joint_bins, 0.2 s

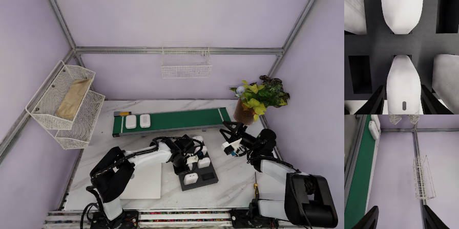R joints -6 76 27 50 -57 -89, 344 -192 229, 63 78 -1, 2 0 100, 61. L joints -51 102 68 -40 7 27, 219 -3 62, 7 -29 -95, -98 -19 -1, 47. Camera -119 70 887, 64 -2 -77, -2 -100 1

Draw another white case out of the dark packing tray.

128 128 128 128 128 128 164 128 128 128 128 128 128 130
